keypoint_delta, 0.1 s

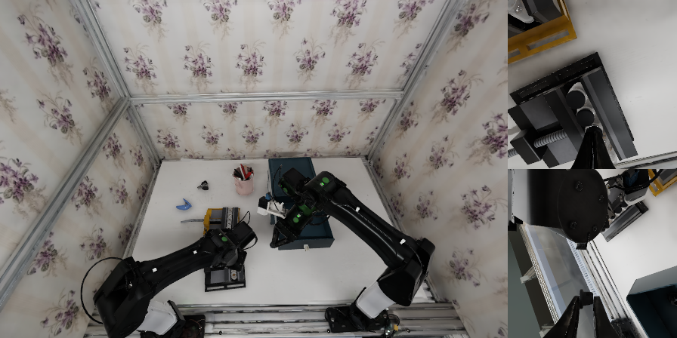R 55 648 285, -53 79 -31, 44 56 70, 14. L -90 834 299, 2 98 20, 95 4 -32, 0. Camera 904, -1 75 66, 100 2 0

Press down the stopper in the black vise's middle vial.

R488492460465478522470481499 L498512498495502489495502489
